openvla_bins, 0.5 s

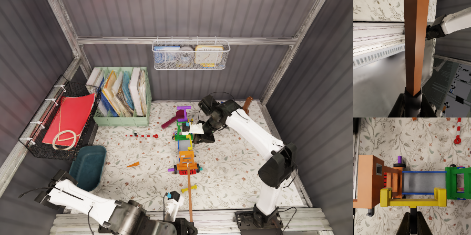R 91 110 789, -46 61 64, -7 -75 66, 7. L 49 380 560, 78 36 51, 63 -46 -63, 17. Camera 894, 0 -63 -78

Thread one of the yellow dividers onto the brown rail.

108 139 133 125 127 125 0 129 130 137 120 120 135 0
